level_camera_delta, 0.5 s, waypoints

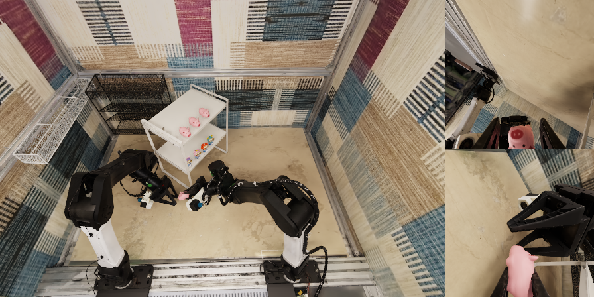R -157 771 381, -93 37 -4, -34 -78 53, 21. L -209 783 369, 69 65 -33, -5 50 87, 41. Camera 898, -1 78 63, 100 1 0

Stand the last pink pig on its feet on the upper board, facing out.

R570417563463534505493 L474482498502502504502
